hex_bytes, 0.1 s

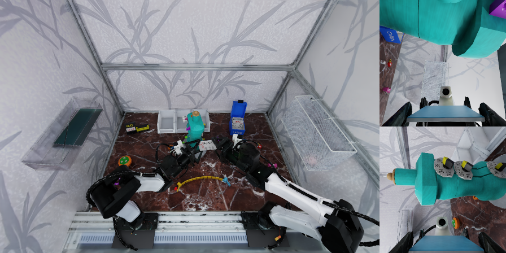R 126 636 409, -64 23 73, 24 97 -10, 71. L 54 653 408, 72 -11 68, -22 -97 9, 71. Camera 887, 1 77 63, 100 -1 0

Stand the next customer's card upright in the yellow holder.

8017FA80080080080003C80080080080080080043F
